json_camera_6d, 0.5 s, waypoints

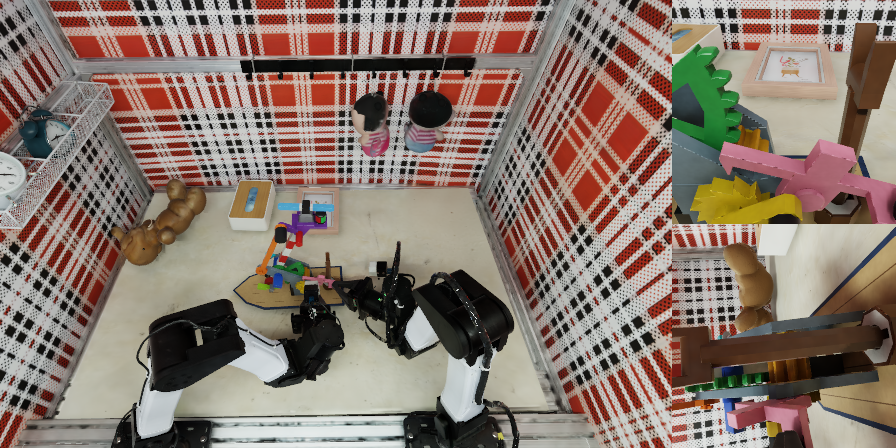R 3 156 893, -81 -29 51, 18 71 68, 0. L -55 175 884, -6 -64 76, 100 -5 3, 13. Camera 879, -1 -64 -77
{"right": {"position": [0.003, 0.156, 0.893], "rotation": [0.556, -0.642, 0.528, 0.175, 0.711, 0.681], "gripper": 0.000}, "left": {"position": [-0.055, 0.175, 0.884], "rotation": [-0.018, -0.764, -0.645, 0.998, -0.049, 0.031], "gripper": 0.013}}

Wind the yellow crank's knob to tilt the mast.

{"right": {"position": [0.002, 0.156, 0.893], "rotation": [0.557, -0.642, 0.527, 0.173, 0.710, 0.682], "gripper": 0.000}, "left": {"position": [-0.068, 0.168, 0.876], "rotation": [-0.011, -0.766, -0.642, 0.999, -0.041, 0.032], "gripper": 0.011}}
